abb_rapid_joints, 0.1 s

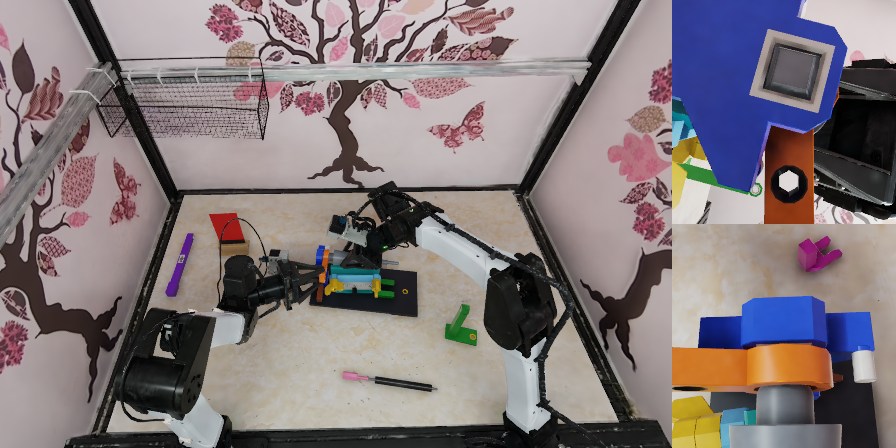R joints 30 119 102 -44 -33 -42, 389 27 142, 8 67 -74, 99 -15 -3, 33. L joints -11 94 32 50 58 -94, 333 96 157, 36 -93 -11, 26 -2 97, 28. Camera -126 64 894, 64 -1 -77, -3 -100 0
T_ROB_R: MoveAbsJ [30.0,119.4,102.1,-44.1,-33.0,-41.9], vmax, fine, tool0;
T_ROB_R: g_MoveTo 33.4;
T_ROB_L: MoveAbsJ [-11.4,93.9,31.9,50.4,57.7,-94.0], vmax, fine, tool0;
T_ROB_L: g_MoveTo 27.6;

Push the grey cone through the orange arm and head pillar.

T_ROB_R: MoveAbsJ [30.7,117.7,99.4,-40.4,-31.2,-42.7], vmax, fine, tool0;
T_ROB_R: g_MoveTo 0.0;
T_ROB_L: g_MoveTo 0.0;
